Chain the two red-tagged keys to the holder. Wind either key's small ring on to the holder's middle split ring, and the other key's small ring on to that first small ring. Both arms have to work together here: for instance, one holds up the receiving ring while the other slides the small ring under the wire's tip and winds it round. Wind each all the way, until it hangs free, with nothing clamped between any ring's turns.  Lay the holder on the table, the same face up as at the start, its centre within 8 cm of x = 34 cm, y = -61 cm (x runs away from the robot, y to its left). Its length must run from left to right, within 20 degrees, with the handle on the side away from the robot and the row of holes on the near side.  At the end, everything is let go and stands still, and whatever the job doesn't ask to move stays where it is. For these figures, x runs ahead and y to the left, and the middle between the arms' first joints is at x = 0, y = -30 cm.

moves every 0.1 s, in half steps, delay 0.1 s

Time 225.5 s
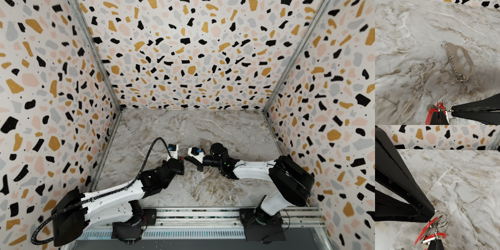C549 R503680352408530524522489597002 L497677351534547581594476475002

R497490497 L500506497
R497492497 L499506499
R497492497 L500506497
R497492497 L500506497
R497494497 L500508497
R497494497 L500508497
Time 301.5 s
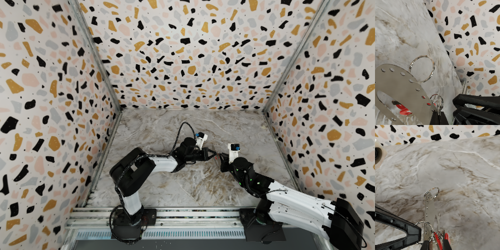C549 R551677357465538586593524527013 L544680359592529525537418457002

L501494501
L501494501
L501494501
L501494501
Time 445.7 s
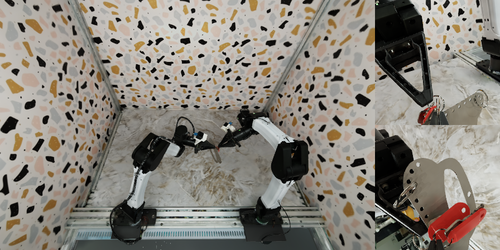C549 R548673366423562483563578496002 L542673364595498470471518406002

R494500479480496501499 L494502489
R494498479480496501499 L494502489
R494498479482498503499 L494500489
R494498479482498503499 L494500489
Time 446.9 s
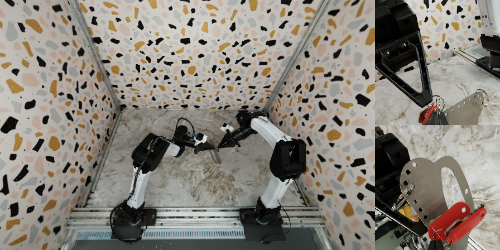C549 R548674365425563480565576496002 L542675363595498469470521407002

R482508476492482503499 L479510476521504497499
R480508477492482503499 L479510476522504496499
R480508477492482503499 L479510476524504497499
R480508477493482502499 L477510474524506497499
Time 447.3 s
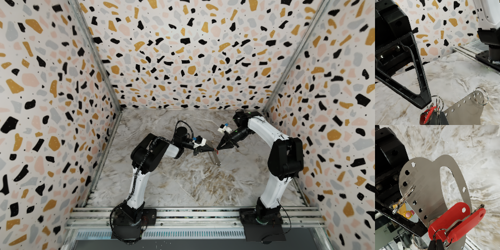C549 R546676363428565475566575502002 L540677361595500469470529409002

R482508476494482500499 L477510474525506496499
R483508474493482499499 L479510473525504493499
R484510473493482496499 L480512471525504490499
R484510473493482496499 L481510473525504490499
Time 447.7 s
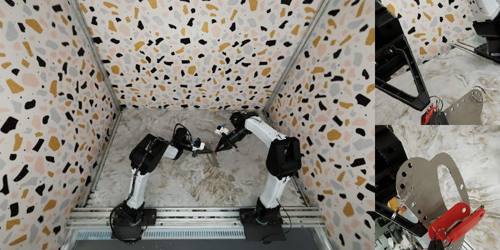C549 R545678361432568471568573510002 L539679359595501468470537412002

R486508474493484496499 L483508474526504488499
R487510475491486495499 L484508475526504488499
R490508478490488496499 L486508477524504491499
R491510476491488495499 L487508478524504491499
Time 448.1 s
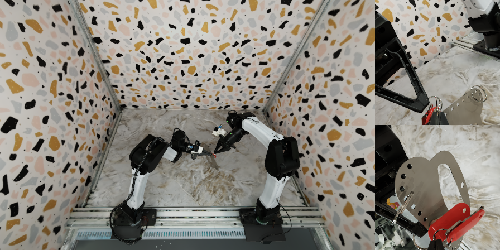C549 R543679360436570469570570515002 L537681357595501468471545415002

R491512476490486494499 L486510477525504490499
R491512476490488494499 L486510477521504492499
R494510479488490495499 L489508479517504493499
R498508485489494498499 L492504485512504495499
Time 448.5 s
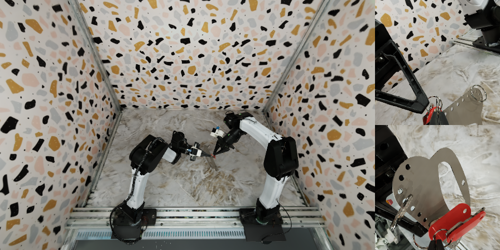C549 R542680358440573467571567520002 L536682355595501468472551419002

R498506487487496499499 L493504486510504495499
R498506487487496499499 L493502486508504497499
R498506487489496501499 L493502486507504495499
R498506487489496501499 L493504486507504495499
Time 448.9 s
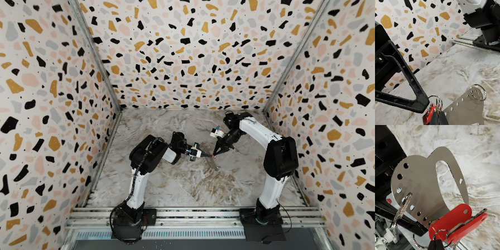C549 R542680358441573467571567520002 L536682355595501468473553420002

R498508487489496501499 L493504486507504495499
R498508487489496501499 L492504488505504497499
R498508487489496501499 L492504488504504498499
R498508487489496501499 L493504486
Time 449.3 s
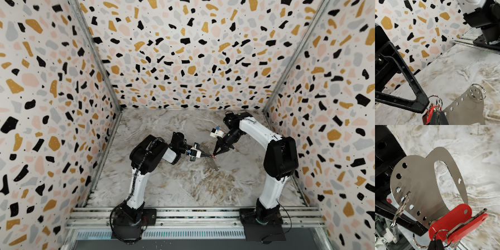C549 R542680358441573467571567520002 L536682355595500468473555421002

R498506487489496501499 L493504486
R499504486489496501499 L493504486
R498504485487496499499 L492504488
R499502483487498499499 L493504486
R500500482487498499499 L493504486
R500500482489498501499 L492504488
R500500482489498501499 L492504488
R500500482487498499499 L492504488
R500500482487498499499 L492504488
R500500482487498499499 L492504488
R500500482489498501499 L492504488
R500500482489498501499 L492504488
R500500482487498499499 L492504488
R500500482487498499499 L492504488
R500498484489498501499 L492504488
R502496486489498501499 L492504488
R502494489489496501499 L492504488
R502492491489496501499 L492502488
R502492491489498501499 L492504488
R502496491489498501499 L493506486
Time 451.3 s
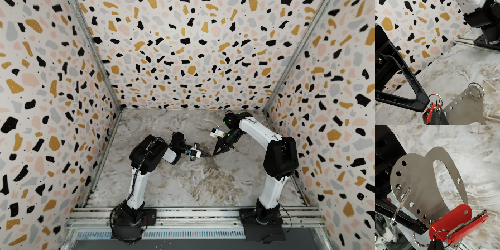C549 R542679358441573466571567521002 L536682355595500468474556421002

R501498493489498501499 L492508488
R502498494489498501499 L494508489
R504498496489500501499 L495506490
R504498496490500502499 L497506492
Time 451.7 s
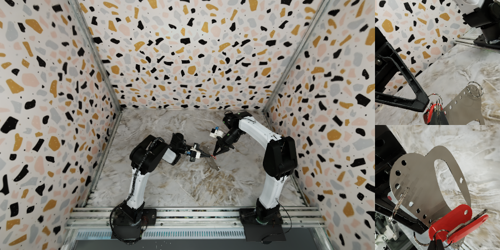C549 R542680357442573464571567520002 L536682354595500469474558422002

R503496497493502502499 L498504493
R504494498 L497504495
R504494498 L498502496
R503494497 L498502496
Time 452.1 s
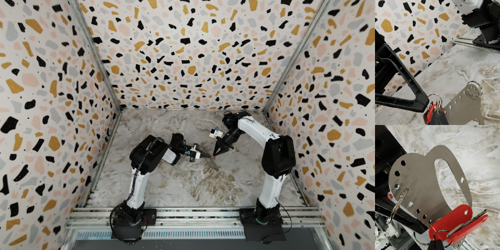C549 R542680357442572462571568519002 L536682354595500468474557422002

R501496499 L498504496
R501496499 L500504497
L499506499
L499506499
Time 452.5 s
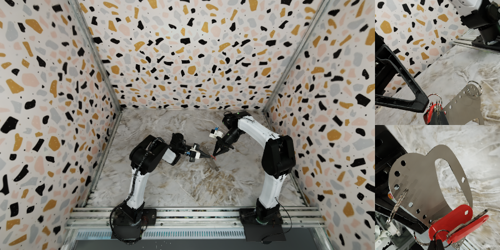C549 R542679356441571461571568518002 L536681354594500467473558423002

R500502500 L499506499
R497504497 L500506500
R496508496 L500506500
R494512495 L500506500
R494512492 L500506500
R494514492 L500506500
R495512493 L501504501
R495512493
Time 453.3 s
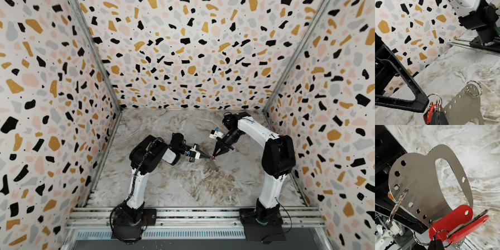C549 R541680356440570461570569516002 L535682353594500466471556422002

R497510495 L502500504
R497508495507498498499 L500498506
R498508496507498498499 L502498507
R497506497507498498499 L502496507
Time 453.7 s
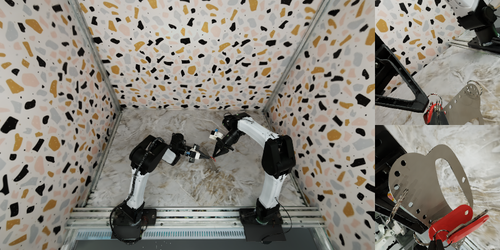C549 R541681355440569460570569515002 L535683353594501466471555422002

R497506497507498498499 L503496505
R497506497507498498499 L502496507
R497506497507498498499 L502496507
R497506497505498497499 L502496507
R497506497505498497499 L502496507
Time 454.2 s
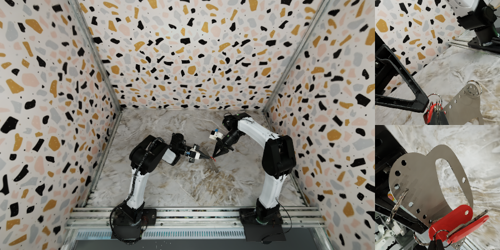C549 R541681355440570461570570515002 L535683353594501466471555422002

R496510496505498497499 L502496507
R494514495505498497499 L502496507
R493516493505498497499 L503496505
R491518492 L503496505
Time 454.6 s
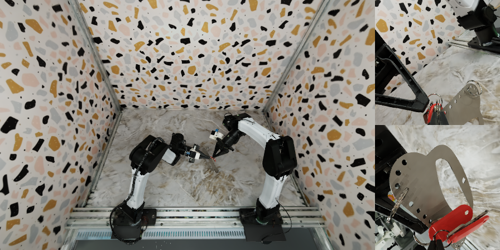C549 R541681355439570462570569516002 L535683353594501466471555422002

R491516492 L502496507
R493514493 L503494508504496496499
R493514493503496497499 L503494508505496497499
R493514493503496497499 L503492508505496497499
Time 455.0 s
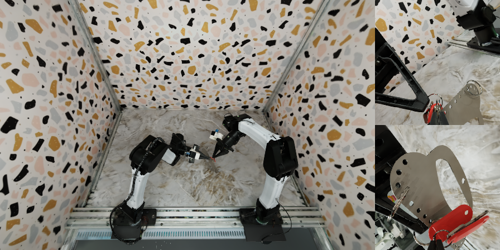C549 R541681355439570463570569516002 L535683352594501465471554421002

R493512493503496497499 L503492508505496497499
R493512493503496497499 L503492508505496497499
R494512495503496497499 L503490508505496497499
R494512495503496497499 L503492508505496497499
R492514491503496497499 L503492508505496497500
R491516489503496497499 L503490508505496497499
R489518485503496497499 L503490508505496497500
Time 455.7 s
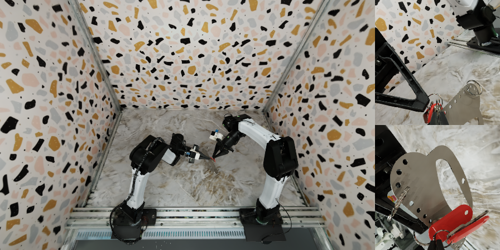C549 R541682355439570463570569516002 L535683352594501465470554421002

R490518484501494496499 L505490510505496497500
R489518485501494496499 L505488510507496495499
R491516486500494497499 L505486512507496495499
R492516488500494497499 L507486514507494495500
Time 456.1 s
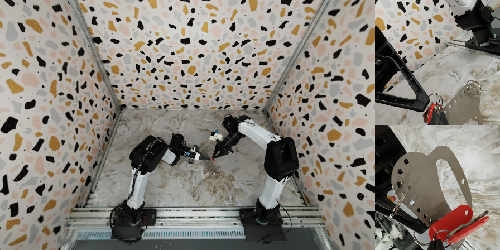C549 R541682354439570463570569516002 L535684352593501465469553421002

R492516488500494497499 L507486514508494494500
R491516489500494497499 L507486514508494494499
R492516488500494497499 L507486514508494494500
R492514488500494497499 L507486514507494495500
R492514488500494497499 L507486514507494495499
R490518484500494497499 L507486514507494495500
R489520479500494497499 L507486514507494495500
R489522477500494497499 L507484514508494494499
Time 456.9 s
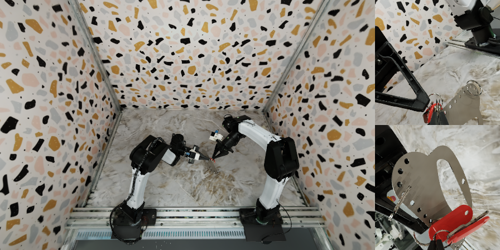C549 R541682354439570464570569516002 L535684351593501464469553421002

R488524474498494496499 L508484515508494494500
R487526472498494496499 L507482517508492494499
R487524472497494495499 L508480518508492494499
R488522474497494495499 L508478521511490494499
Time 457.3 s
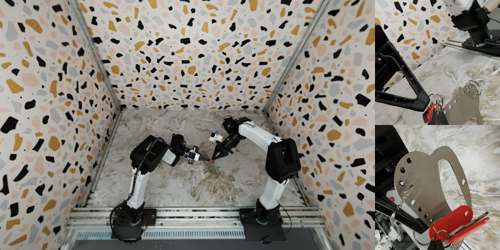C549 R540683353439571465570569517002 L534685351593501463467552421002

R490520478497494495499 L509476524511490494500
R490520478497494495499 L510476525511490494499
R492518479496494496499 L510474525512488492500
R492518479496494496499 L510474525512488492499
